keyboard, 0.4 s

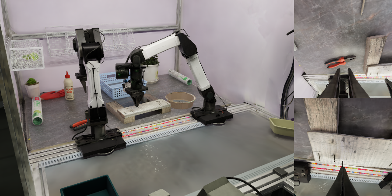R -52 499 1148, 0 100 0, 80 0 60, 0. L -309 440 1199, 0 100 -1, 91 0 42, 20. Camera 587, 0 38 93, 100 0 0

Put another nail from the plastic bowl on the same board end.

R> a21 f8 s13 e2
